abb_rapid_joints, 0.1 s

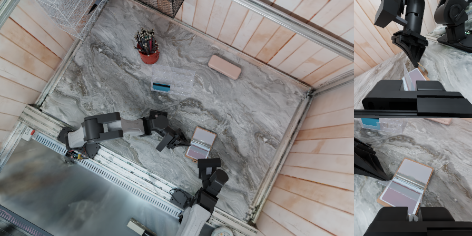R joints -5 42 13 -21 -24 -27, 194 -270 20, 62 36 -70, 51 -86 1, 0. L joints -51 128 57 56 47 38, 239 -160 25, -16 -97 -18, -87 22 -45, 1. Camera 188 -124 1182, 12 6 -99, 47 -88 0
T_ROB_R: MoveAbsJ [-5.2,42.4,13.3,-21.0,-24.2,-27.0], vmax, fine, tool0;
T_ROB_R: g_MoveTo 0.0;
T_ROB_L: MoveAbsJ [-51.1,128.4,56.9,56.2,47.1,38.3], vmax, fine, tool0;
T_ROB_L: g_MoveTo 1.0;

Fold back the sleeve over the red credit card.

T_ROB_R: MoveAbsJ [-4.9,42.8,13.3,-21.5,-23.9,-26.4], vmax, fine, tool0;
T_ROB_L: MoveAbsJ [-49.3,132.4,58.3,68.9,47.3,17.7], vmax, fine, tool0;
T_ROB_L: g_MoveTo 0.0;
